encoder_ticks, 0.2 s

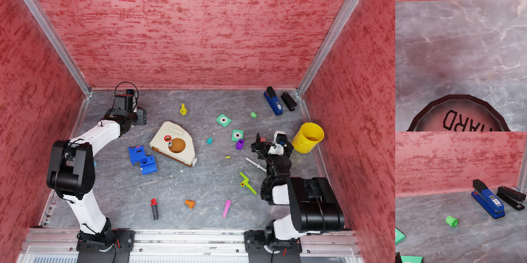R joints 0 90 11 74 5 4, 366 -324 144, 99 -11 -8, -11 -99 -4, 95. L joints -8 110 74 -10 -5 -5, 507 245 104, 69 -1 -72, -2 -100 -1, 68. Camera -83 -38 924, 52 1 -85, 1 -100 -1
2043,3068,2177,2887,2108,2098,95,1958,3301,2891,1937,1990,1986,68

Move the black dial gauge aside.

2043,3068,2177,2887,2108,2098,95,1894,3194,2904,1829,1988,1980,26
